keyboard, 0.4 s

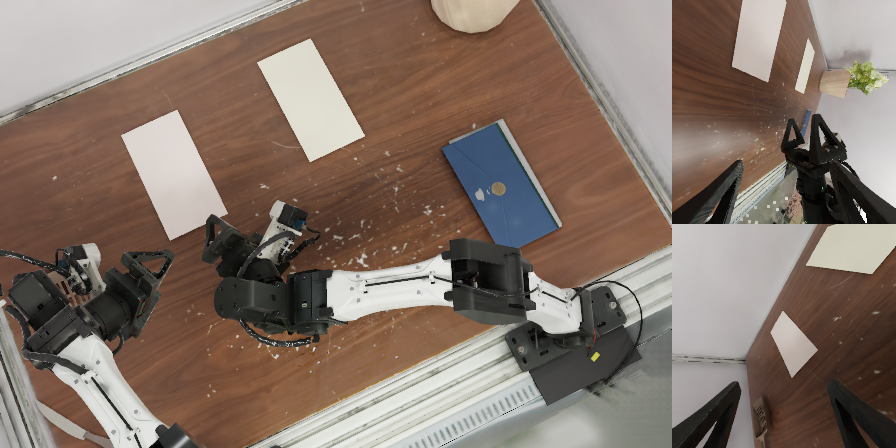R -155 1259 370, -42 43 80, 63 77 -9, 91. L -261 1212 286, 53 57 63, 36 -82 44, 91. Camera 1398, 0 96 29, 100 0 0

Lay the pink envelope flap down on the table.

esc
